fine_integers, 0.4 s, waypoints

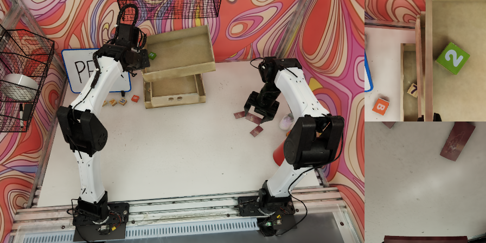R 294 -286 158, -8 13 -99, -52 -85 -7, 58. L 533 140 235, 64 -13 -76, 1 -99 17, 6. Camera -136 -4 870, 51 -1 -86, -5 -100 -2
29378,-28592,15848,-29215,8178,1632,5765,53328,13964,23513,28030,990,10166,554

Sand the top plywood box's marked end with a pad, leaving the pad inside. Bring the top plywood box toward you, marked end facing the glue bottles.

29568,-28801,17248,-29275,7805,758,1700,47334,14244,26513,26486,-5129,9498,0
